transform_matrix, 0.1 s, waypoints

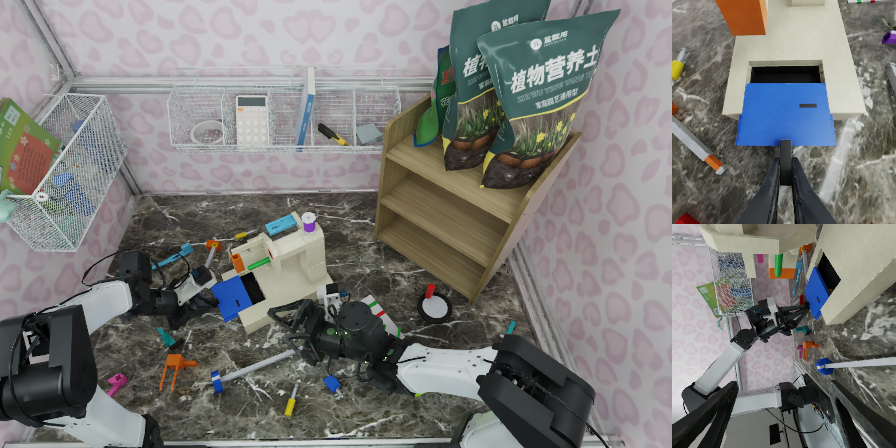R 212 55 168, 35 91 -21, -11 -18 -98, 94. L 321 258 51, 32 -59 -74, -88 -48 0, 10. Camera -122 -55 879, 64 0 -77, -1 -100 -1
right matrix: 0.931 -0.110 0.347 0.212 -0.362 -0.181 0.914 0.055 -0.038 -0.977 -0.208 0.168; gripper: 0.094
left matrix: 0.355 -0.878 0.322 0.321 -0.653 -0.479 -0.586 0.258 0.669 -0.003 -0.744 0.051; gripper: 0.010

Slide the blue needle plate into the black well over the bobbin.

right matrix: 0.927 -0.110 0.359 0.212 -0.374 -0.181 0.910 0.054 -0.035 -0.977 -0.209 0.168
left matrix: 0.359 -0.875 0.325 0.330 -0.649 -0.484 -0.586 0.240 0.671 -0.001 -0.742 0.052; gripper: 0.000
